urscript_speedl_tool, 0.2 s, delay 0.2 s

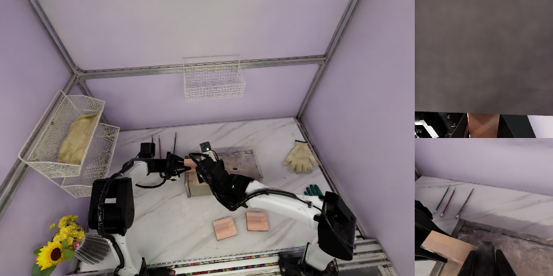R -22 652 413, -30 44 85, 94 -2 34, 22. L -92 702 419, 100 2 1, -1 -1 100, 20. Camera 882, -1 78 63, 100 2 0

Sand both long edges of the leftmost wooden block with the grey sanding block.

speedl(in_tool([0.021, -0.096, 0.033, 0.00, 0.01, 0.00]), a=5) # right
rq_move(255) # right
speedl(in_tool([0.001, 0.001, 0.002, -0.01, 0.01, 0.00]), a=5) # left
rq_move(255) # left
